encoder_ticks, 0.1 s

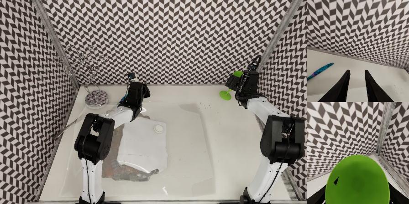R joints -5 112 84 3 7 16, 580 -382 203, 88 -22 -42, -32 -93 -19, 81. L joints -21 117 78 23 -13 -26, 572 131 179, 95 -12 -28, -1 -93 37, 32. Camera -109 67 878, 63 0 -78, 0 -100 0
1987,3327,3008,2087,2131,2228,81,1813,3381,2933,2311,1903,1752,32

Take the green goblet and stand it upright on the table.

1947,3336,3012,2096,2072,2130,76,1838,3419,2981,2246,1935,1817,33
